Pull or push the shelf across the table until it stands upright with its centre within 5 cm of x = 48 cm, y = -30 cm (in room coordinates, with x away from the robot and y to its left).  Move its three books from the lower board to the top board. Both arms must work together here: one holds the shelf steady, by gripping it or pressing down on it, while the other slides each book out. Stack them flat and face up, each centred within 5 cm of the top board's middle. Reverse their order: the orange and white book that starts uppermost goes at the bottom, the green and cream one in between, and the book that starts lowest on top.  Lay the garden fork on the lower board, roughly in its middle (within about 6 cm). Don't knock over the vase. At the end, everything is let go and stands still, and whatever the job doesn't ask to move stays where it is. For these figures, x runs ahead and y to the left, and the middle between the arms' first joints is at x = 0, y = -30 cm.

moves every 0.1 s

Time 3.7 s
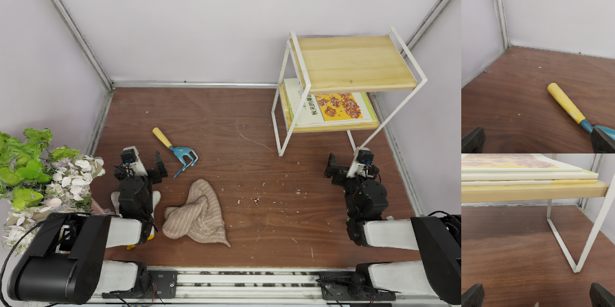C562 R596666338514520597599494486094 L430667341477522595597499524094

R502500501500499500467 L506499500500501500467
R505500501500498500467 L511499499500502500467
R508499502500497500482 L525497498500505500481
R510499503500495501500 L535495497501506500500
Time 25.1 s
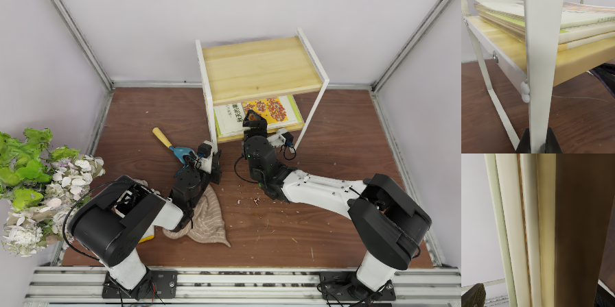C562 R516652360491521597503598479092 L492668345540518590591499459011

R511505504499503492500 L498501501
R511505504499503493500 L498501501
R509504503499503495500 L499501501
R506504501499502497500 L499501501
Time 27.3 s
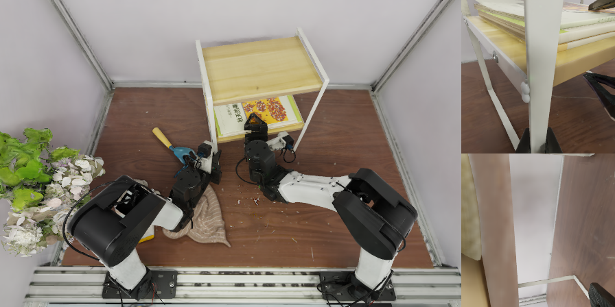C562 R519659362495519598506598481092 L492668345540518590591499459011

R505542496494499498500 L499500501
R507541489492499496500 L499501501
R508540483491498495500 L498501501
R510538473490498494500 L498501501
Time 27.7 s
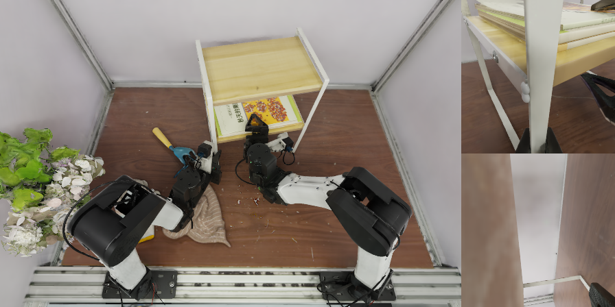C562 R519659361495514599501599486093 L492668345540518590591499459011

R511536465490498493500
R512534459489499492500 L499501501
R511533457489499491500
R510531457489499491500 L498501501
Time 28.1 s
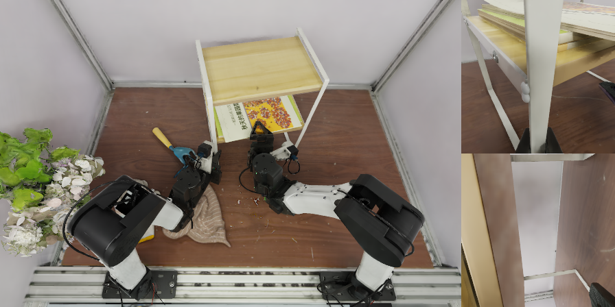C562 R522659354495514599501599486093 L492668345540518590591499459011

R510529457489499491500 L499500501
R509524463490499492500 L499501501
R508519468490499492500 L499501501
R506507477492499493500 L499501501
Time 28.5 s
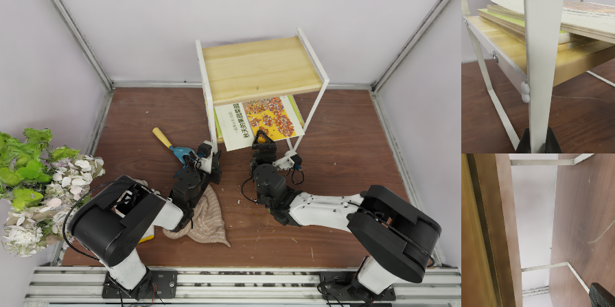C562 R523659346495517598503598483093 L492668345540518590591499459011

R505494483494499494500 L498500501
R504485490503497497500 L498501501
R503476496512496501500 L498501501
R501471500517495504500
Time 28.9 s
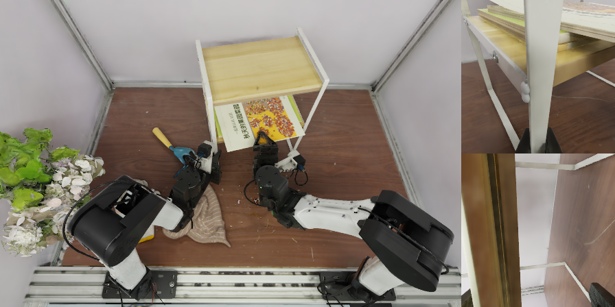C562 R525656344495516599507599484093 L492668345540518590591499459011

R498466502520494506500
R497474502515495506500 L499501501
R498484500510496504500
R497490497506496502500 L498501501
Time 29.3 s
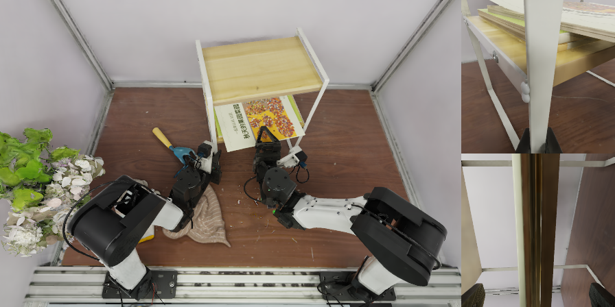C562 R525649346493503600503600498093 L492668345540518590591499459011

R497494496503496501500 L499501501
R498498496502497501500
R498500496501497501500
R498500496501497501500 L499500501
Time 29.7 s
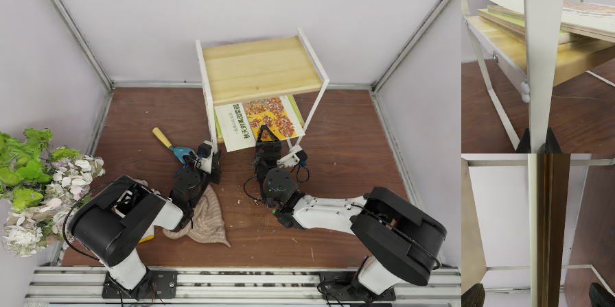C562 R524648346493501600503600499093 L492668345540518590591499459011

R498501496501497500500 L499500501
R498502496501497500500 L499501501
R498502496500497500500 L498501501
R498502496500497500500
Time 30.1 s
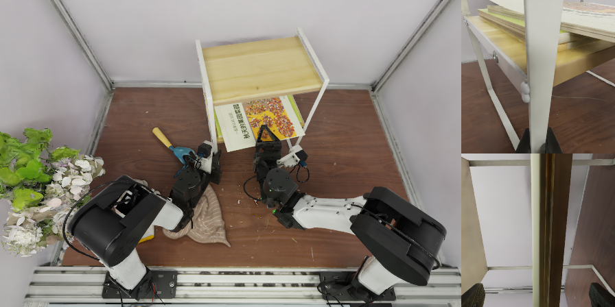C562 R524648346493500600503600500093 L492668345540518590591499459011

R498502496500497500500
R498503496500497500500
R498503496500497500500
R498503496500497500500
R498502496500497500500
R498502496500497500500
R498501497500497501500 L499501501
R498501497500497501500
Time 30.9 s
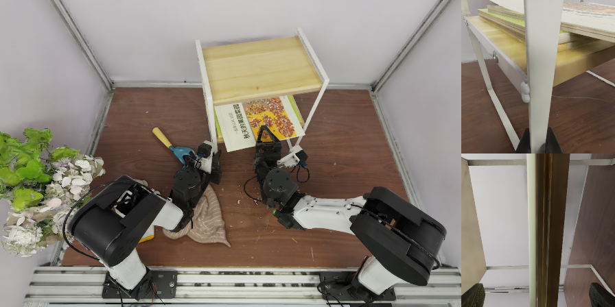C562 R524648345492501600503600500093 L492668345540518590591499459011

R498501497 L499501501
R498501497 L499500501
R498500497 L499500501
R498500497 L498501501
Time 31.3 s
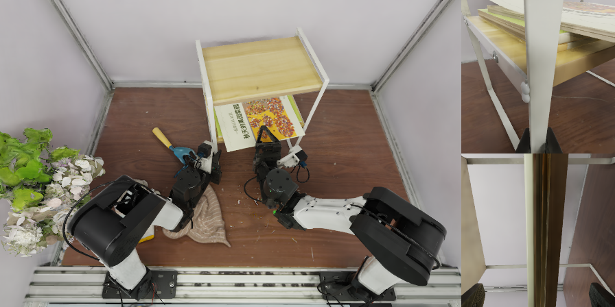C562 R524649345492501600504600499093 L492668345540518590591499459011

R499500498 L499501501
R499499498
R499499498 L499500501
R499499498501499501460 L499501501
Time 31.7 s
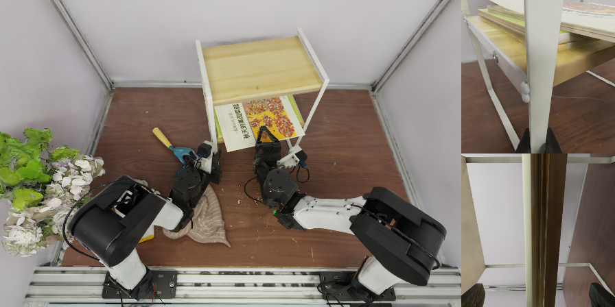C562 R524649345491501600504600499084 L492668345540518590591499459011

R499499498501499501460 L499501501
R499499498501499501460 L498501501
R499499498500499501460 L499501501
R499500498500499501460
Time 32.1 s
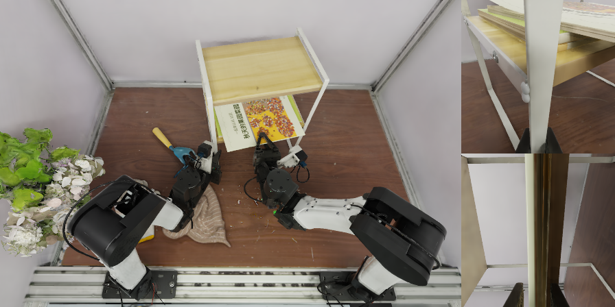C562 R524648345491500600503600500016 L492668345540518590591499459011

R499500498500499501476
R499501498500499500494 L499501501
R499503498 L499501501
R499503498 L499501501
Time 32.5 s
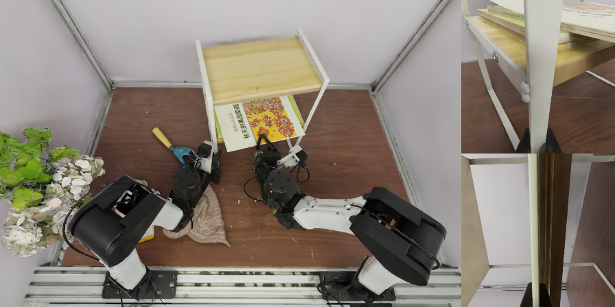C562 R524648345491499600501600501004 L492668345540518590591499459011

R499503498 L499501501
R501501487499500499497 L498501501
R502498477499502499497 L498501501
R505494465499504499497
R506491456499506498497
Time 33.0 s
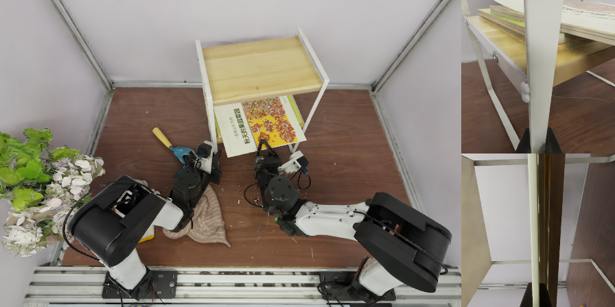C562 R524648339492500600501600501004 L492668345540518590591499459011

R506491466499506498497
R510486468500506499497
R512483466500506500497
R513482467500505500497 L499501501
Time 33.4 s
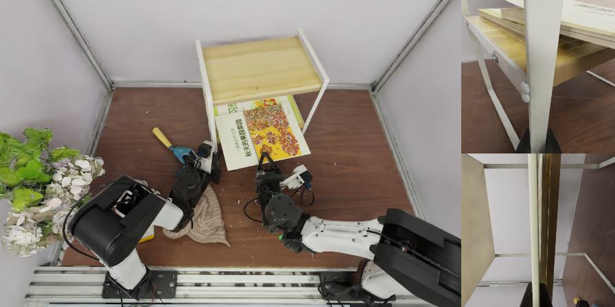C562 R525647329494501600504600499004 L492668345540518590591499459011

R512478463501504501497
R513476463501504502497
R514474459501504502497
R513477469501504503497
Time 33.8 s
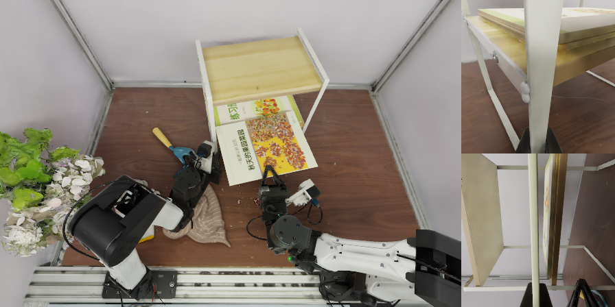C562 R526642317494501600505600500004 L492668345540518590591499459011

R515472464501504502497
R517468456501504501497 L499501501
R515451458501503501497 L498501501
R515437468501504501497 L498500501
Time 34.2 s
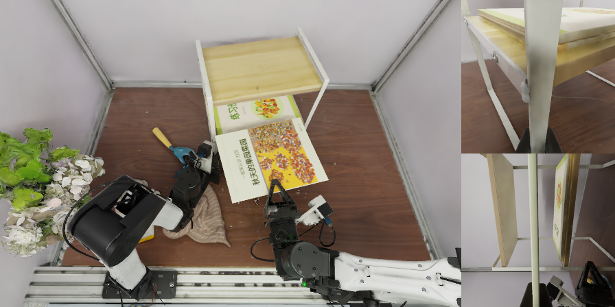C562 R528631302493499600502600502004 L492668345540518590591499459011

R513428486501506500497 L499501501
R509422494501505499497
R505422498501502497497
R504423499501501496497
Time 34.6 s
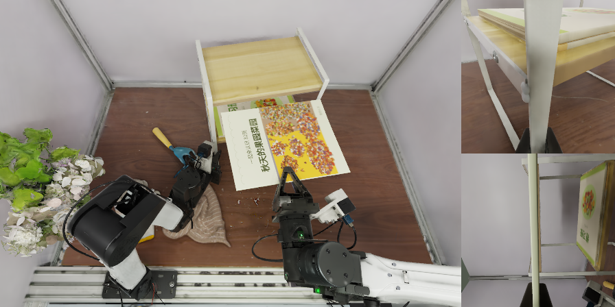C562 R530608301499497600499600503004 L492668345540518590591499459011

R502435509501500496497 L499501501
R501446520501500496497 L499501501
R498469533501499495497 L499501501
R491485540501497496497 L498501501
